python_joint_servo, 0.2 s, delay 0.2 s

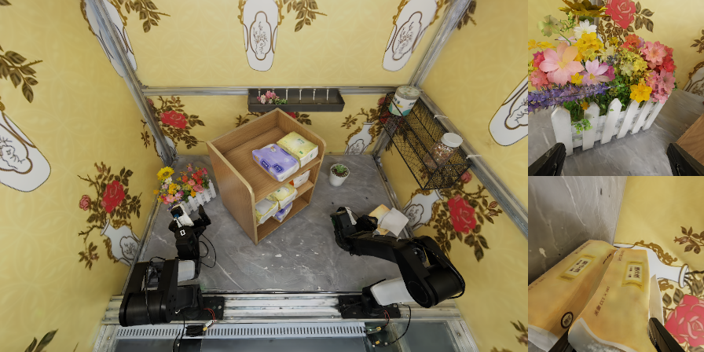R joints 20 83 24 0 68 -34, 279 -372 85, 50 -80 -32, 17 -27 95, 56. L joints 3 75 4 62 -11 -13, 323 359 125, 95 26 -15, 29 -94 20, 89. Camera -128 58 902, 63 0 -77, -1 -100 -1
right.servo_j([0.346, 1.448, 0.423, 0.006, 1.178, -0.598])
right.gripper.move(0.056)
left.servo_j([0.051, 1.307, 0.070, 1.085, -0.192, -0.234])
left.gripper.move(0.089)

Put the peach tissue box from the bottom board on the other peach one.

right.servo_j([0.324, 1.382, 0.487, -0.192, 1.086, -0.555])
right.gripper.move(0.069)
